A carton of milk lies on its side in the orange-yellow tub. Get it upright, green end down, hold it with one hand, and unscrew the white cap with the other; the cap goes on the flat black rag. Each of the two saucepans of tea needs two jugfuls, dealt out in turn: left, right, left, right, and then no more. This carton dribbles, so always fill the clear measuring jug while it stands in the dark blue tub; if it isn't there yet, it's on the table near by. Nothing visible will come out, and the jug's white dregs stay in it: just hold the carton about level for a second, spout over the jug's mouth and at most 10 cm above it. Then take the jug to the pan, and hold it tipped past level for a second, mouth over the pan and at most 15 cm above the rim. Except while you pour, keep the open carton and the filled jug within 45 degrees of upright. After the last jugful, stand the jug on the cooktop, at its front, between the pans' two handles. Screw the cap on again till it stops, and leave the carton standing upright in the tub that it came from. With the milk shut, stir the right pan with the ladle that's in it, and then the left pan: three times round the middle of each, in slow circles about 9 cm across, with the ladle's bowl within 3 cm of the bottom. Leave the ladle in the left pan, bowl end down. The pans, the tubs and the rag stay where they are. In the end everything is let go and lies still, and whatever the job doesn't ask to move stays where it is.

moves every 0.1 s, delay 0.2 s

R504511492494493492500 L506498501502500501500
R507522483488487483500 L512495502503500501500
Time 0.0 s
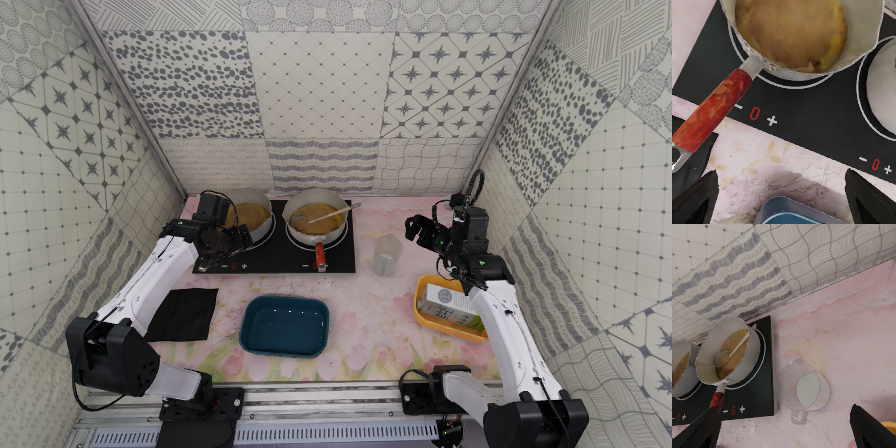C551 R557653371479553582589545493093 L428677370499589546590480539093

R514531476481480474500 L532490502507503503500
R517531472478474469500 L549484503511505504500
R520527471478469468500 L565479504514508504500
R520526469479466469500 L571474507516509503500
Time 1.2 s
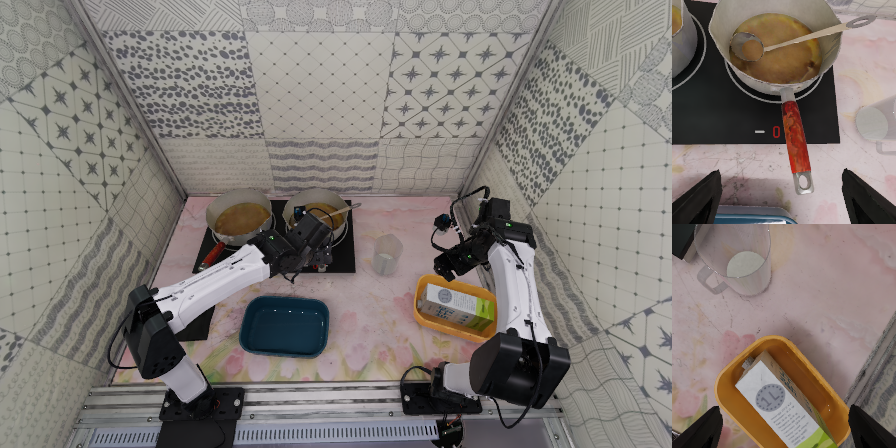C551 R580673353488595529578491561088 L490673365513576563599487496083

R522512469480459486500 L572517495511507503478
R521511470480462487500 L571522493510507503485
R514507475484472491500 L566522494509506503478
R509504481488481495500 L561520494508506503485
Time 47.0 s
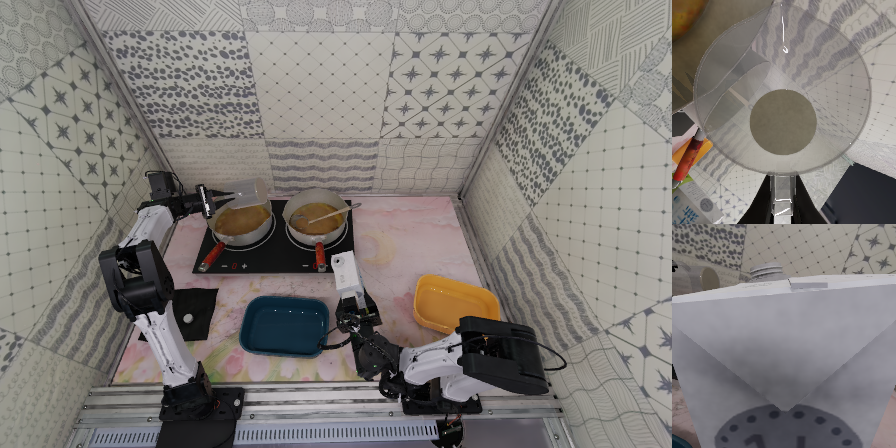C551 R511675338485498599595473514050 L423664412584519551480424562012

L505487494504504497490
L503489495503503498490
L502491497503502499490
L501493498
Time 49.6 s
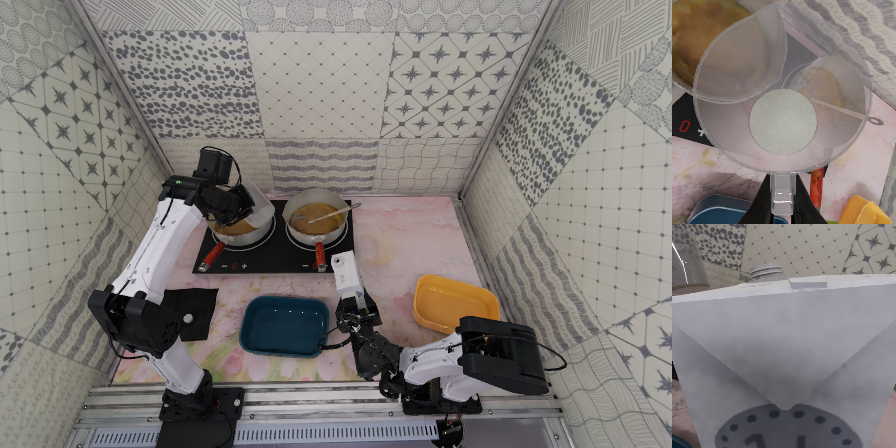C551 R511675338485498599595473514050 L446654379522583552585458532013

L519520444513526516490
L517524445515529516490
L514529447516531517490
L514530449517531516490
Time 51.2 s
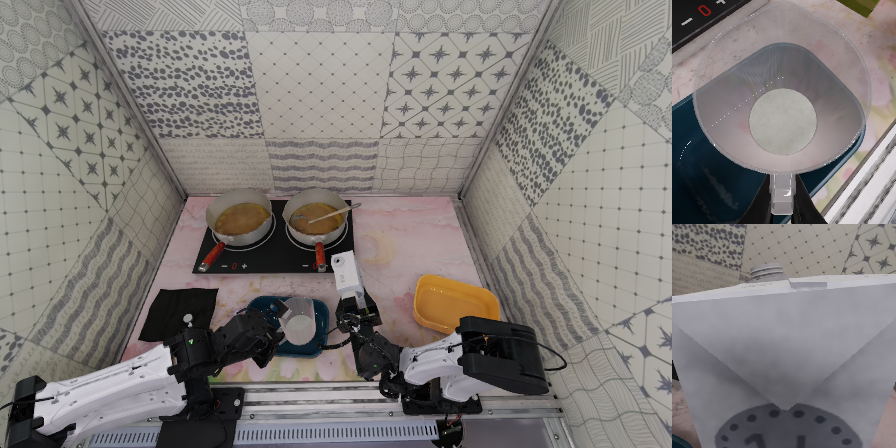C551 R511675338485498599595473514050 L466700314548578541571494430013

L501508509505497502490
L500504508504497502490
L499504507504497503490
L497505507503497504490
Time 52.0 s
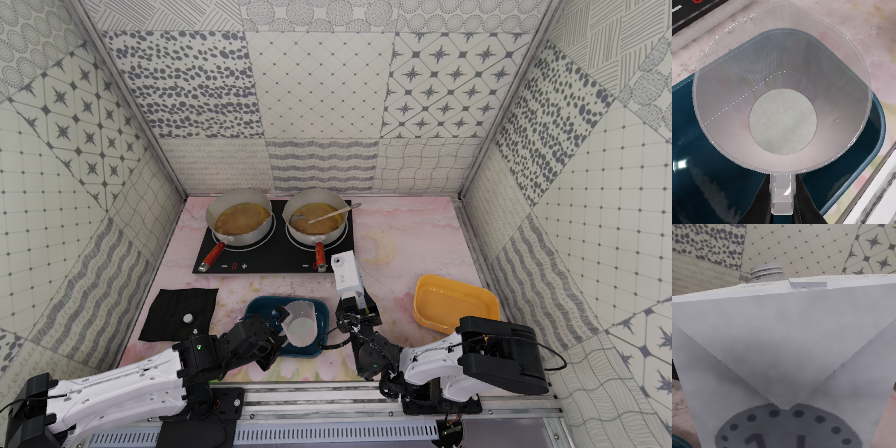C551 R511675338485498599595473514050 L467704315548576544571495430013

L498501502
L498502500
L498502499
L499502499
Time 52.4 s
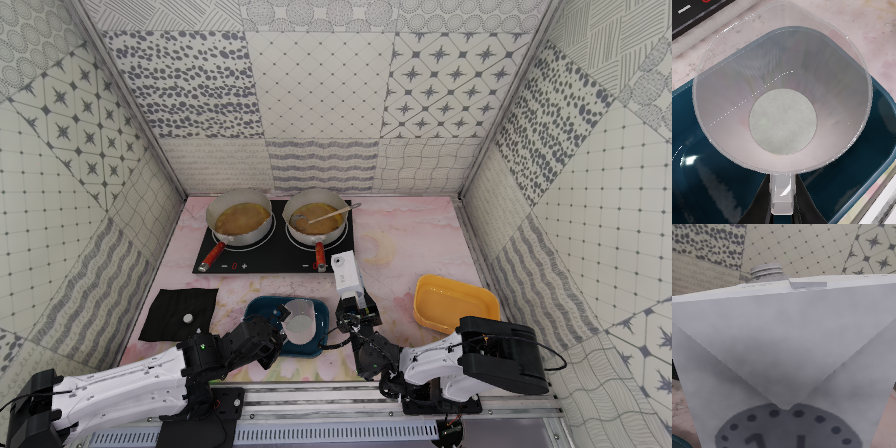C551 R511675338485498599595473514050 L466705317546576546573498431013

L499502498
L499502498
L499501499
L499501499
L499501499
L499501499
R497507496499496493490 L499501499500500500523
R493513493499493485490 L499501499500501500523
R488523486498487473490 L499501499499500500519
R484533479497482463490
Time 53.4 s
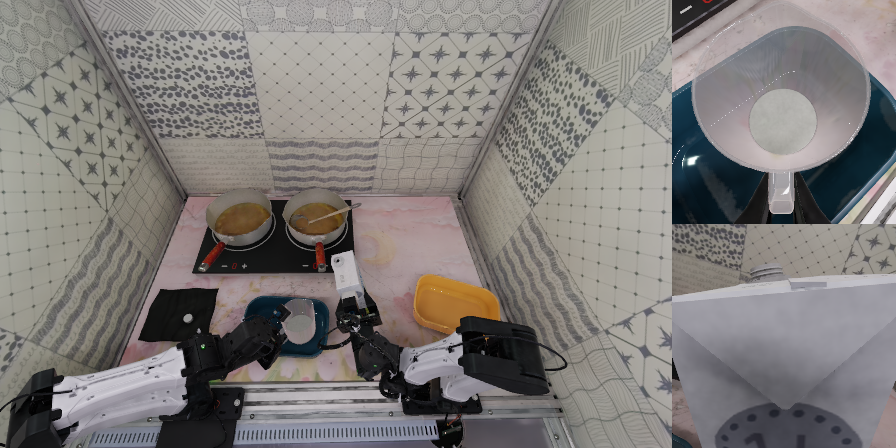C551 R511675337483499598594469516049 L466705316545576546573499431034

R481537475497479456490 L489500493498499503500
R482537475498479454490 L479499488497498506500
R490528482500485452490 L471483483499496505500
R497519489504490452490 L468469480501495502500
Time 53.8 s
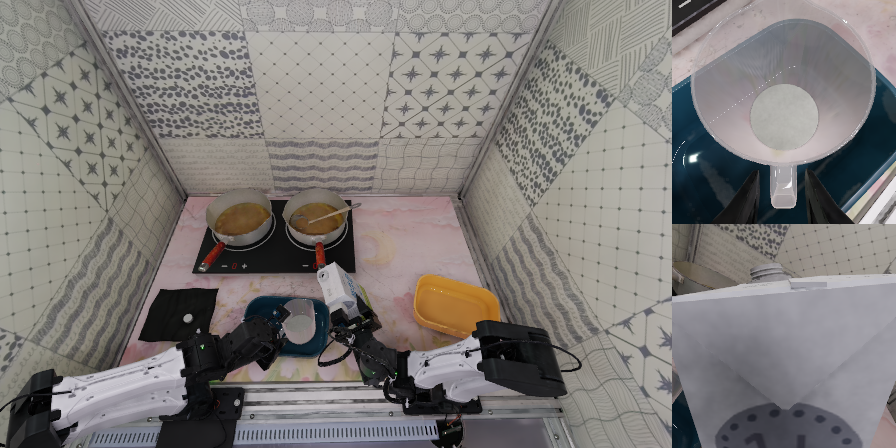C551 R506681331465508594576444533049 L464705315543578545572500431034

R503503497508497453490 L478457481504497496500
R504489501511501456490 L487455484505499492500
R502480502513503457490 L490473492504497495500
R503476502515504458490 L491487500502495498500
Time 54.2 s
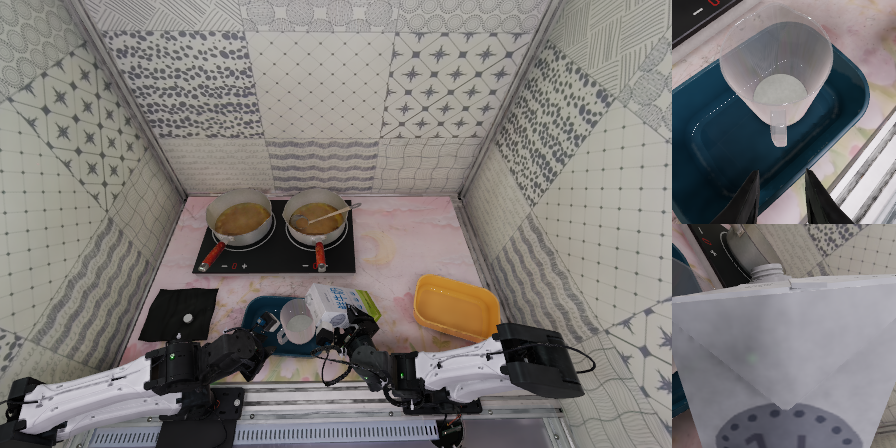C551 R505686328461521589540416537050 L459694307549574546569498428034

R504475502516506459490 L493494505501494499500
R503475503516507460490 L496493506501494499500
R502478503514508469490 L498492505501495498500
R501482503511508478490 L499491505501496497500
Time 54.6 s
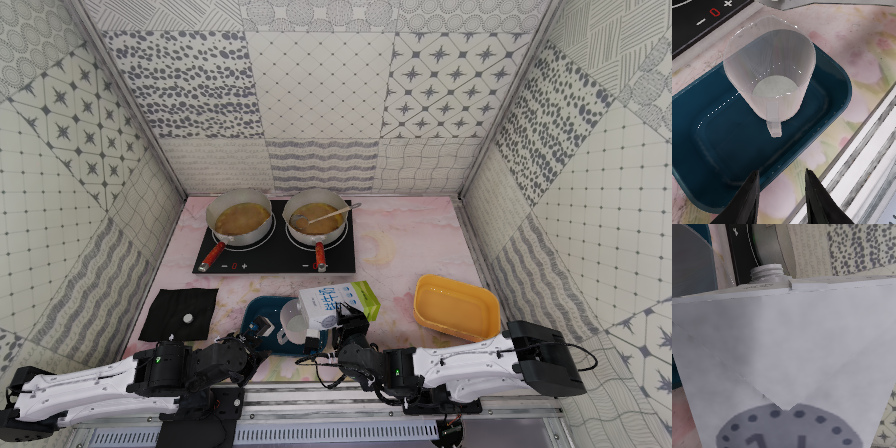C551 R502679326463524590507405529050 L458692305549574546569499428034

R506488504509509486490 L500492504501497497500
R510491505508510490490 L500494503
R512491506508510493490 L501496502
R512490506508510495490 L501497501
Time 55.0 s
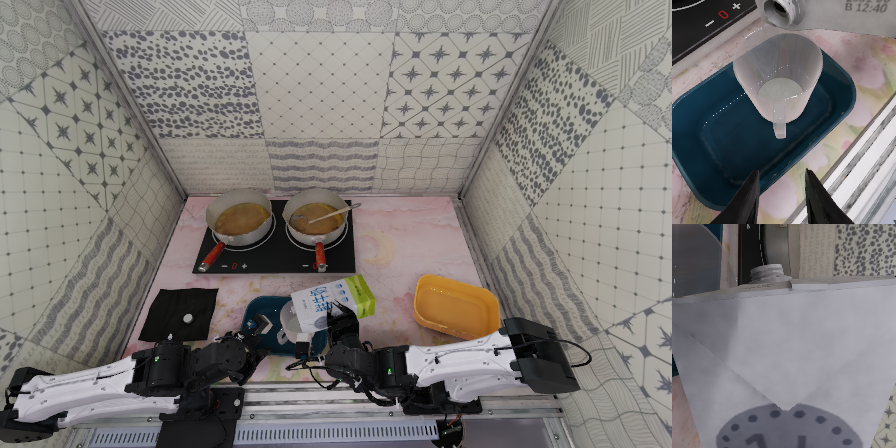C551 R499677326465526590493403525050 L457691306548573548571499430034

R511488506507510496490
R511488506507511497490
R511489506507510498490
R511490506506509499490
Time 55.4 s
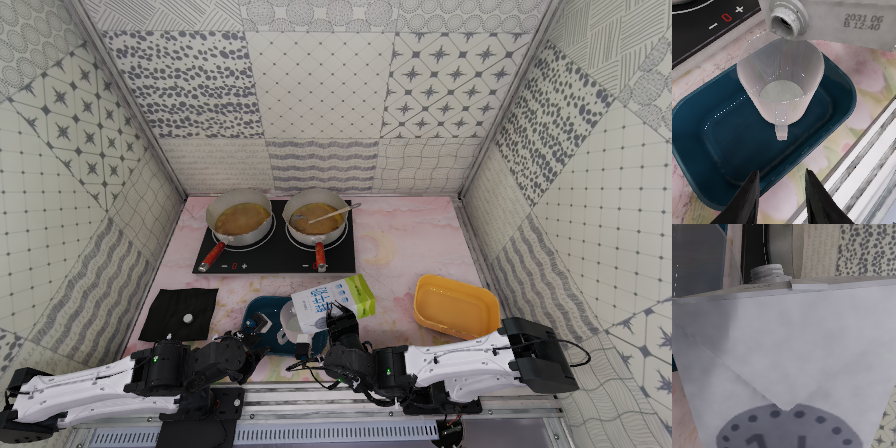C551 R499677326466526591490403524050 L457690307548573549572499431034

R512493505505508499490
R510494504504507500490
R507496503503505500490
R504498502502503500490
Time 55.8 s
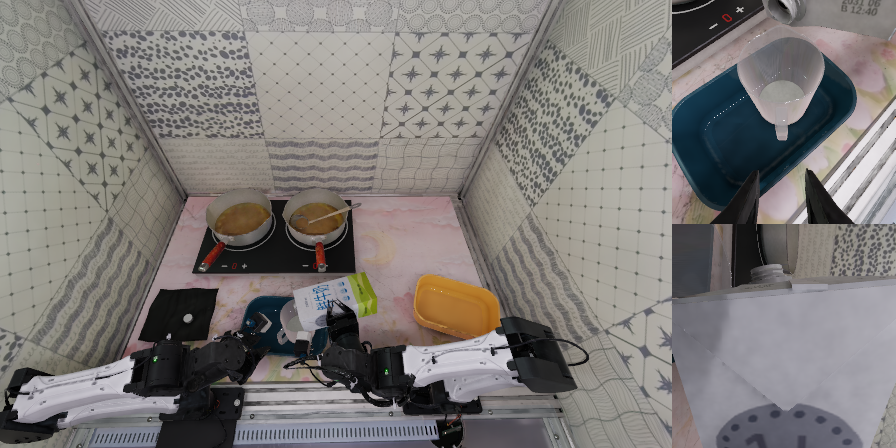C551 R501675327472522593490403520050 L457690307549572549572499431034

hold
hold
hold
hold
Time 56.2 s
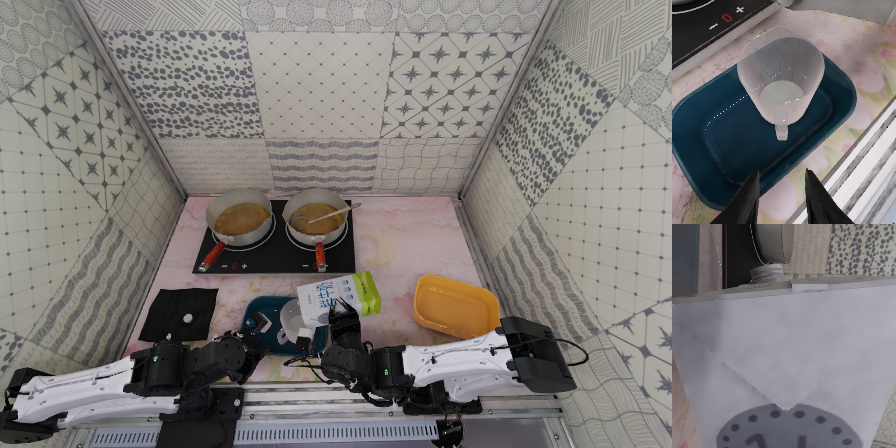C551 R502675327475520595491402519050 L457690307549572549572499431034

R498501500496499513490
R498501500493498525490
R502506501489498542490
R506512501486496554490
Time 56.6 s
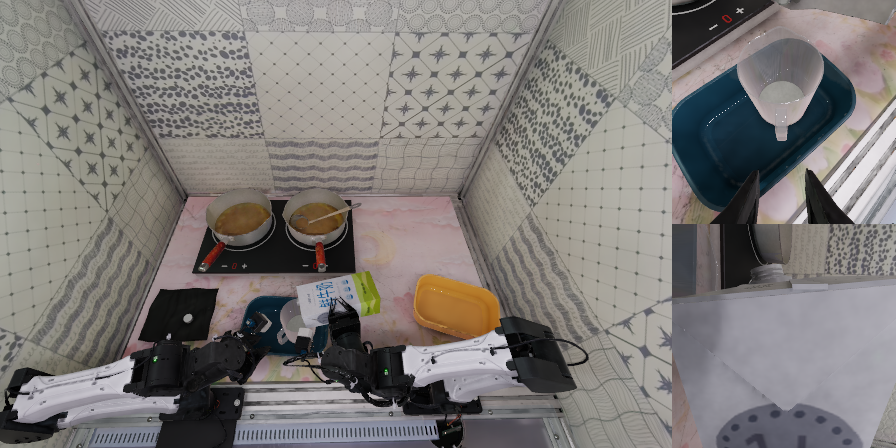C551 R502674327474519595498402519050 L457690307549572549572498431034

R507517501484496559490
R503516500484496560490
R500508498485497558490 L510501503501502497500
R500502497487498555490 L520502508502504495500
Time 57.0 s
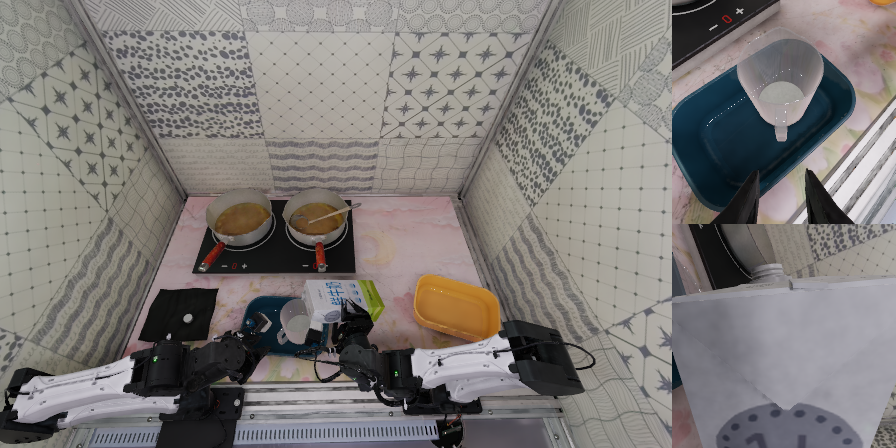C551 R506680329469516594540413529049 L457690307549572549572498431034

R506489497490500550490 L528514516502504495500
R512480497492502546490 L531529521502504498500
R513472496494502540490 L527539519500504501500
R513468496495502537490 L523535516500504501500
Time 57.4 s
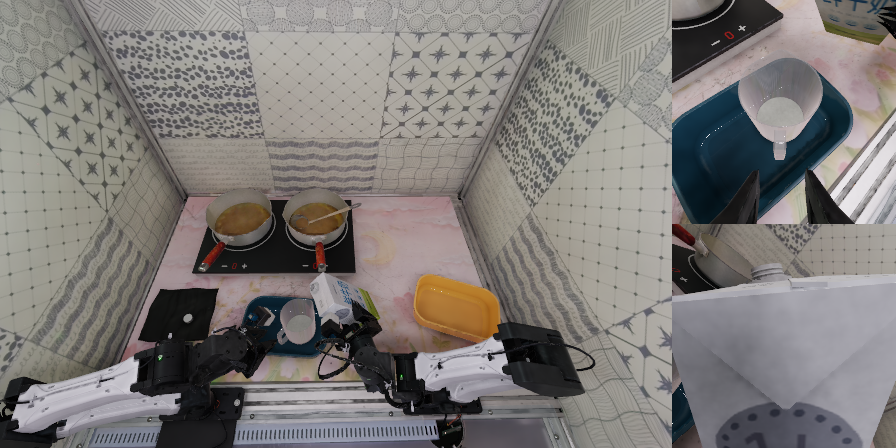C551 R508679328467510594574441532050 L462692312551569552574496433034

R505476496497498527490 L516526510499504501500
R498484496497495519490 L509522505499503502500
R492492496498493512490 L505515500499503502500
R489495495499491508490 L501513497499503502500
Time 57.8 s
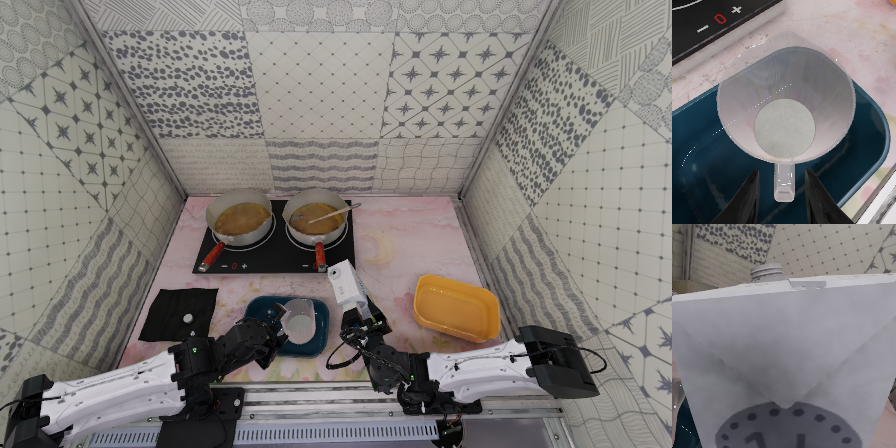C551 R514670329474503597590465525050 L467701318548571551574498433034

R487496495499490506490 L499511496499503502500
R486497495499490506490 L498511496499502502500
R486497495499490506490 L498512496498502502500
R486497495499489506490 L497512496498502502500
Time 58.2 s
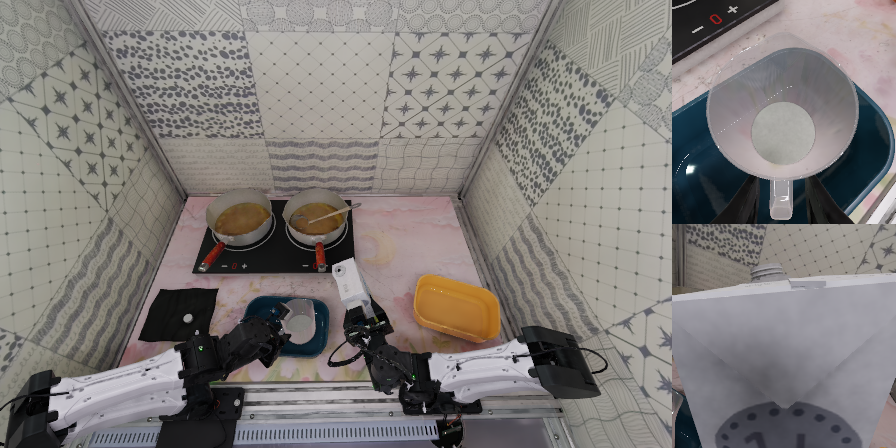C551 R514669329475503597591467524050 L468702318548571551574498432034

R486497495499490505490 L497511496498502502500
R487497496500491504490 L499506497
R488499496500492502490 L500502498
R490500497500493500490
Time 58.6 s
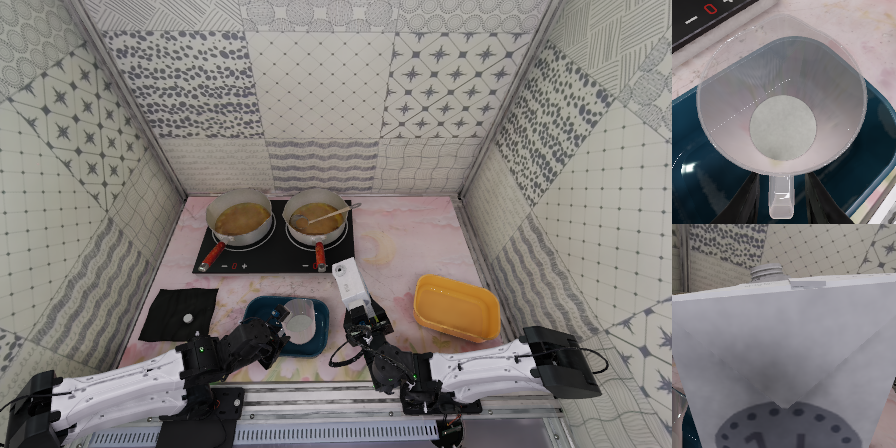C551 R513668328473503596592472527050 L467705317548573549573498431034

R493502498500495499490
R496502499
R499502500
R501502501
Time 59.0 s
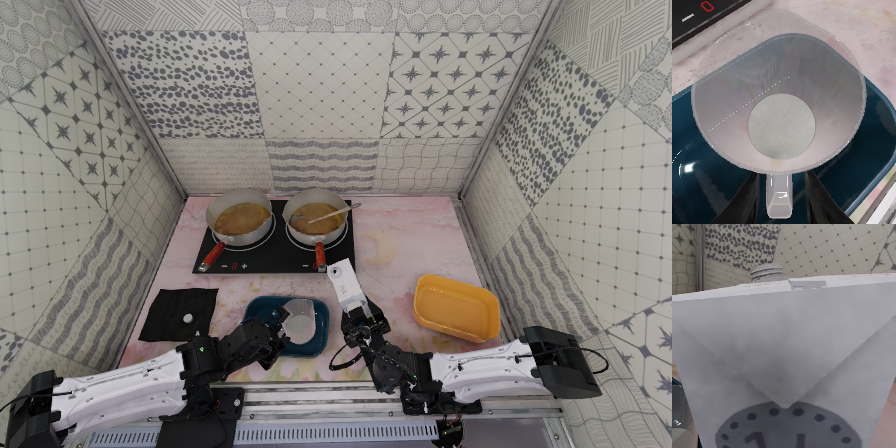C551 R511668327467502594591473533050 L467705317548573549572498431034

R502502501
R502502501
R502502501
R502502501
R502502501
R501502500
R501502500
hold
L500500500500500500465
L500500500500500500465
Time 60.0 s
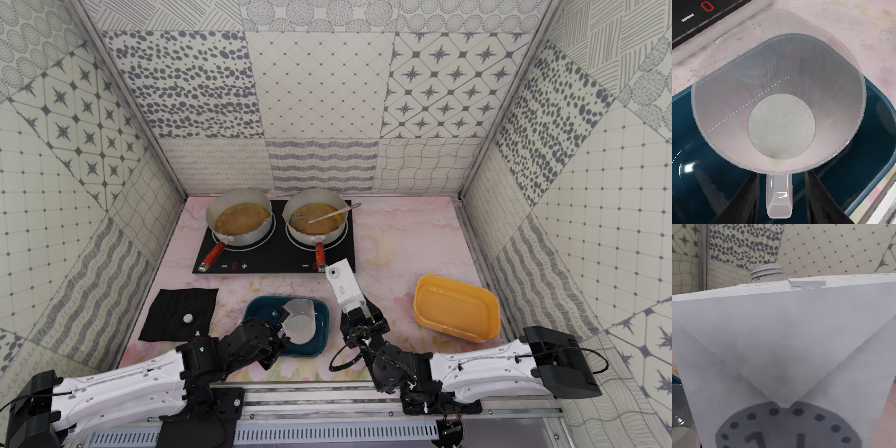C551 R510668327466502594590473533050 L467705317548573549572498431034

L500501500500500500485
L500500500500500500488
L500500500500500500488
L500500500500500500488
